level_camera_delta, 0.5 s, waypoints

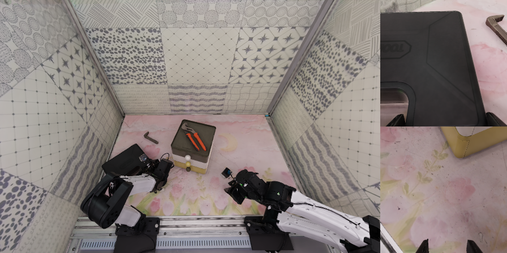R 180 745 238, -44 81 38, 66 1 75, 36. L -250 819 384, -60 48 65, 74 1 67, 75. Camera 878, 0 77 64, 100 0 0

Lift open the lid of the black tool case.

R500500500500500500501 L498467505501500499498
